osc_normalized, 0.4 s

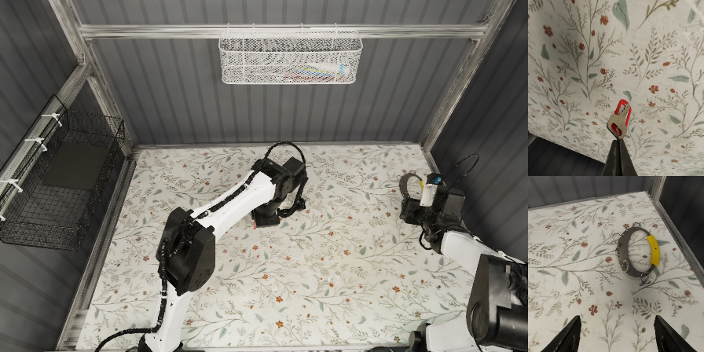R 392 -396 106, 79 -14 -60, -20 -98 -4, 67. L 350 75 125, 22 24 -95, -95 -17 -27, 2. Camera -121 56 884, 63 0 -77, -2 -100 -1

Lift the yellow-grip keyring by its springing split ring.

[0.043, -0.086, -0.020, 0.096, 0.188, 0.043, -0.15, -0.209, 0.022, 0.100, 0.043, 0.097, -0.441, 1.00]
